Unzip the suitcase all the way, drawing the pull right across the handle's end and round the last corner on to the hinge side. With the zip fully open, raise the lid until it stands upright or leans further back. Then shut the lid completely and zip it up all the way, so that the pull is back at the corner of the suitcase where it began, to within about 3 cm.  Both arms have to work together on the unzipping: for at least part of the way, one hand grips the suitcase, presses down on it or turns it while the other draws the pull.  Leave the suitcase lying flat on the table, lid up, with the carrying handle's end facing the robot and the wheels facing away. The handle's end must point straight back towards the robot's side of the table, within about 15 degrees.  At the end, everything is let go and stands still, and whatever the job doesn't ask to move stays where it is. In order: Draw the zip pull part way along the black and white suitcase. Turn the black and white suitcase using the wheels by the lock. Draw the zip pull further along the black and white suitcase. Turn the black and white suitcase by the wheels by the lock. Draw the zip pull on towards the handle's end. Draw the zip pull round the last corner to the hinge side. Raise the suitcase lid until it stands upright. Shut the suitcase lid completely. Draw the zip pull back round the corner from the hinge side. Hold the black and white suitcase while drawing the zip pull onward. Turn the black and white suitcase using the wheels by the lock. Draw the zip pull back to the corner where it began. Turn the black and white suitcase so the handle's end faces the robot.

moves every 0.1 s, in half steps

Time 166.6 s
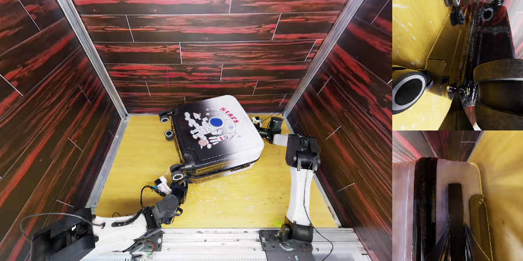C551 R565680398405512529512599498024 L486672318537529588509404528000

L498506497496534505500
L502500496498534504500
L503496498500534503500
L508490497503534500500
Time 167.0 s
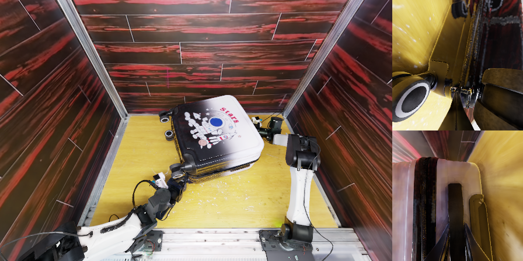C551 R565680398405512529512599498024 L484673319547533582515406530000

L509484499505534496500
L510480497508536494500
L510476497512536493500
L512472496516538491500
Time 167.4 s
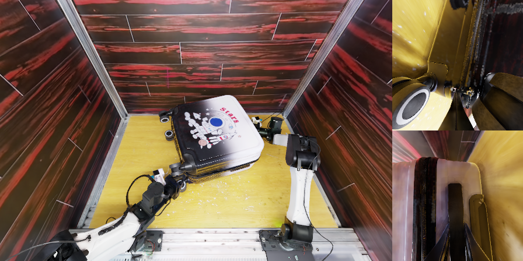C551 R565680398405512529512599498024 L483673320555534576517406530000

L512468496519538491500
L512464499522536489500
L512460499525536487500
L512458499528536484500
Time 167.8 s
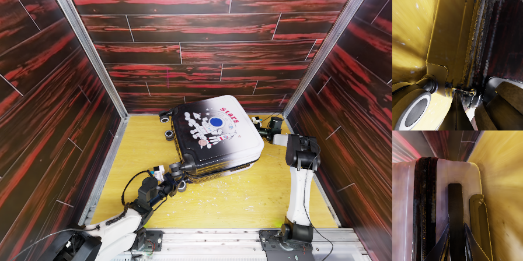C551 R565680398405512528512599498024 L483673322565533569518406527000

L510454497531536485500
L511452495531536485500
L511452495532538486500
L509452499532540486500
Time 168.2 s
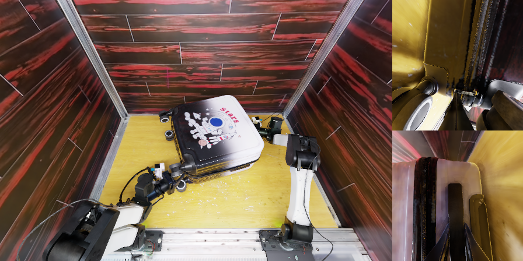C551 R565680398405512528512599498024 L482675323576527559516404524000

L507450502534540485500
L507448510534540482500
L505448514534540482500
L500452527533538484500
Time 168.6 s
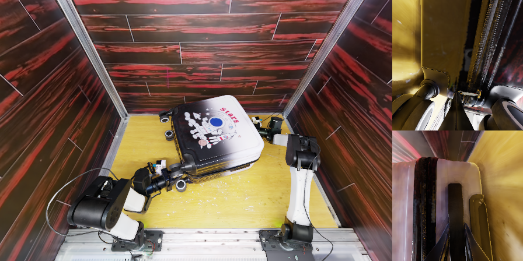C551 R565680398405512528512599498024 L481676325584522549512403521000

L493456538530534483500
L486462555527530486500
L480468567522524486500
L473468579520518490500
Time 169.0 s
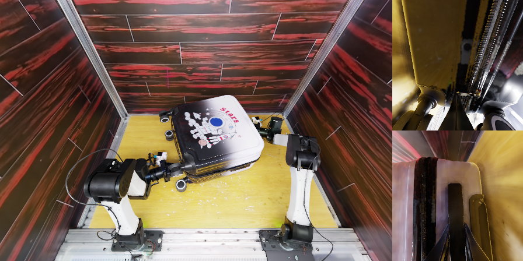C551 R566680398405512529512599497024 L479675336592512538506401516000

L471470586519512491500
L469470590515506494500
R496502498 L467476594512502496500
R496502498 L465478595510496497500
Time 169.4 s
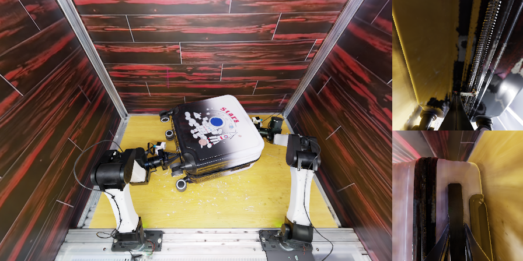C551 R566680398405512529512599497024 L474674350593507535503401512000

R496502498 L463482599509494499500
R496502498 L464484600509492499500
R494502499 L464486600507490500500
R494502499 L466486599504490499500
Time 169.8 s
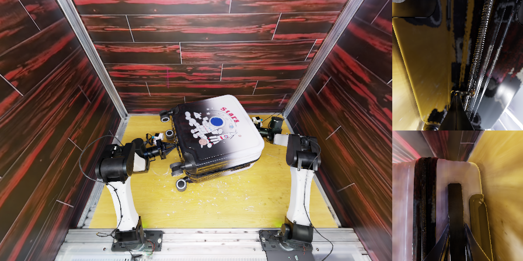C551 R566680398405512529512599497024 L470673365593506537502401510000

R494502499 L466486599504490499500
R494502499 L467488601504490499500
R494502499 L469488600504490499500
R497502500 L469488597503490500500
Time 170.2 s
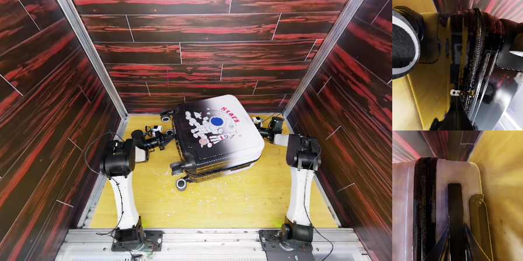C551 R567680398405512529512599496024 L466673380592505538502400509000

L470486594502490499500
L472486590503492498500
L474488586503494498500
L484488576505500496500
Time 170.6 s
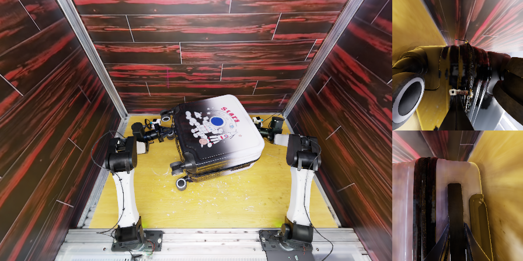C551 R567680398405512530512599496024 L463673392592504539501400509000

R496502498 L492486568505504496500
R496502498 L504486556506510495500
R496502498 L511484546506514495500
R496502498 L522486536506518495500
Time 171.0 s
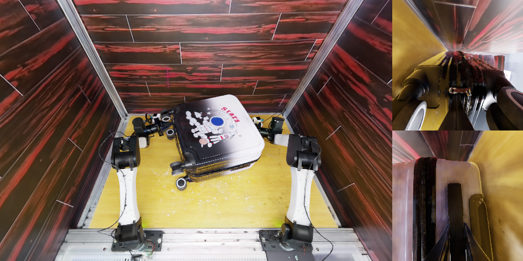C551 R567680398405512530512599496025 L461672404593502536499400508000

R496502498 L527488527506520495500
R496502498 L530488518508520497500
R494500499 L533490511506518498500
R494500499 L532490504507516500500
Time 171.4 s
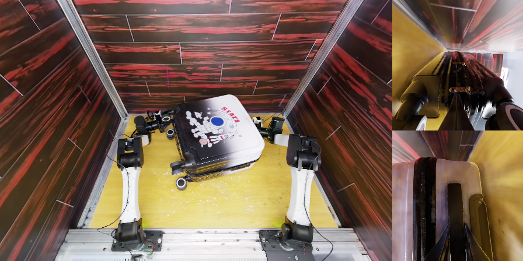C551 R567680398405512530512599496025 L462673409595499531497400507000

R494502499 L529490499507514500500
R494500499 L516490491508512501500
R496500498 L502490486508510501500
R496500498 L479488481510506503500
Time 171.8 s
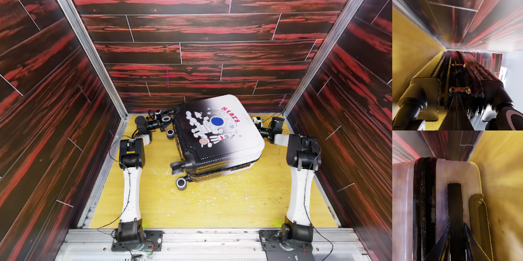C551 R567680398405512530512599496025 L462672410596498530495400508000

R496500498 L456488480511504505500
R496502498 L450490482511502505500
R496500498 L449494488511500505500
R496500498 L463496490510500503500
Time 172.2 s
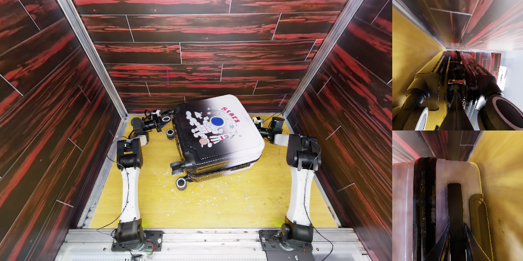C551 R567680398405512530512599496025 L457671409595498530496400507000

R496500498 L483498490508502504500
R496500498 L496498491507504502500
L499500491507504502500
R496502498 L499500491507504502500
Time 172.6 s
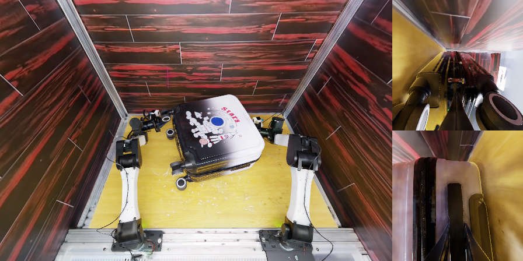C551 R567680398405512530512599496025 L455671409595498531496400506000

L499500491507504502500
R496502498 L497500492507504502500
L496502495
L496502498
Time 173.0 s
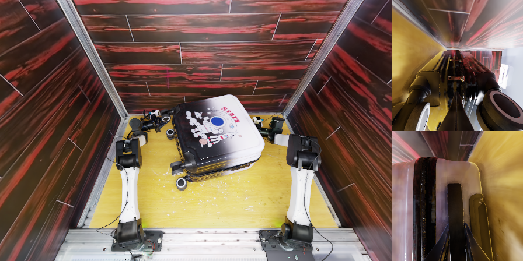C551 R567680398405512530512599496025 L456671408596498529497400504000

hold
L496498501
L497496502
L497496502
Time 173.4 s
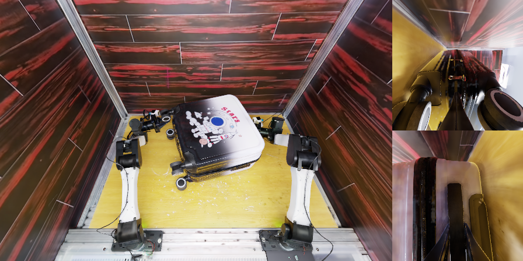C551 R567680398405512530512599496025 L455672407596498529497400503000

hold
hold
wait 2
L500500503500496500500
L500502503502492499500
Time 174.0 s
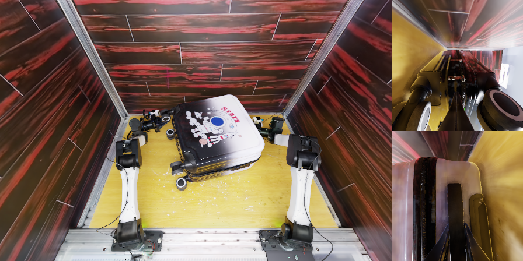C551 R567680398405512530512599496025 L455671408596498529498400503000

L501504494500484500514
L502496489498478501506
L505476476500470503509
L507454472506464505500
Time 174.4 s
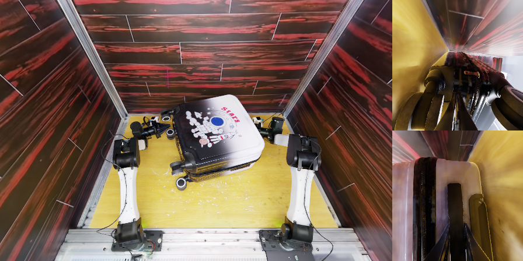C551 R567680398405512530512599496025 L455679403592501538496401513008

L514452458502460506523
L515462449498460507518
L524472431488462507536
L531476420483466507526
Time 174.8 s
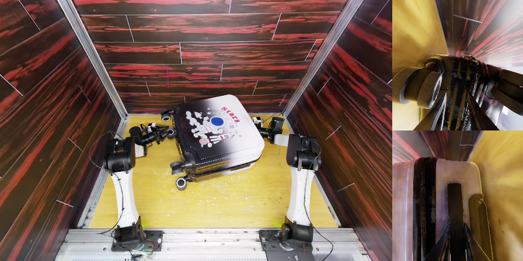C551 R567680398405512530512599496025 L457677392583507555494402521046

L539468397480476510540
L543466379477484512528
L543454365483498515526
L540448354490508517512
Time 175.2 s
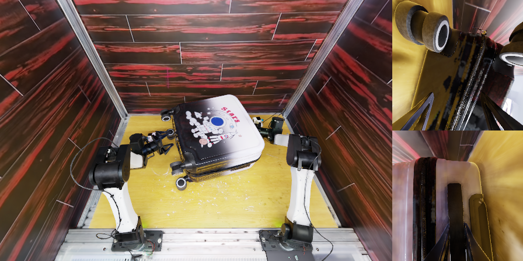C551 R567680398405512530512599496025 L463672372579518559497406534088

L533448352500514517506
L530458347503518518500
L526470345508516514500
L523476345509516513500
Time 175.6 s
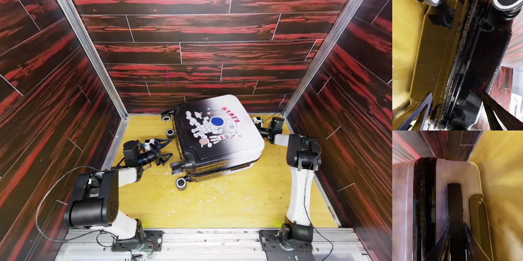C551 R567680398405512530512599496025 L466664353579523557505405532091

L518486348513510511500
L512488360515506511500
L508496375516500508500
L509500390514496505500
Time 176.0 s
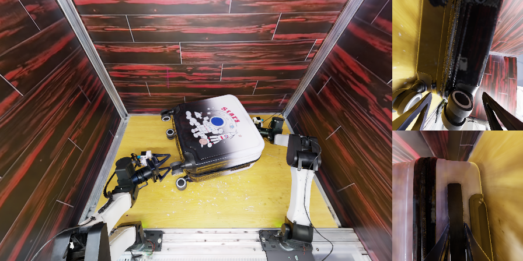C551 R567680398405512530512599496025 L468659329579522558511403522091

L513502416515492504500
L515500439517488503500
L525498477511490502500
L534500505506494501500
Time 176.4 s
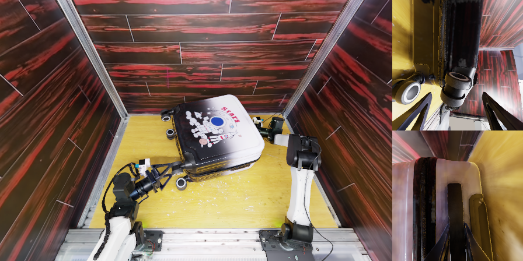C551 R567680398405512530512599496025 L470657320576516563512401511091

L531506519500496500500
L525504524500496500500
L517488517507496500500
L514476512513500498500
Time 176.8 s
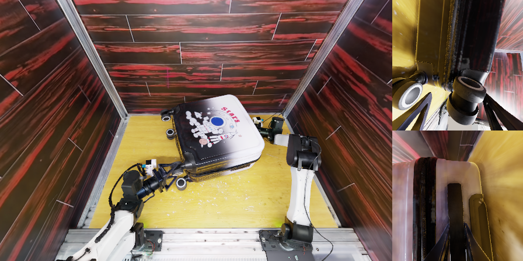C551 R567680398405512530512599496025 L475662322576522561513403519091

L509476509513500498460
L505478504512502499460
L504486499507502500460
L505498494502502499460
